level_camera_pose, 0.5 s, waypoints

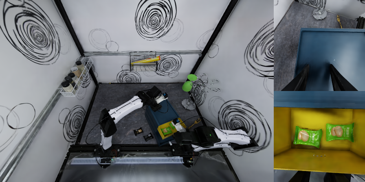R 272 705 192, -20 91 36, 92 5 40, 38. L 167 656 400, 54 81 22, 39 -1 -92, 53. Camera 893, 0 76 65, 100 0 0
R568676298480591536592505540038 L542664350554581522539499408053

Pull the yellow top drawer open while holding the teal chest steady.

R568676298480591535592505540027 L543664353553582522541498409055
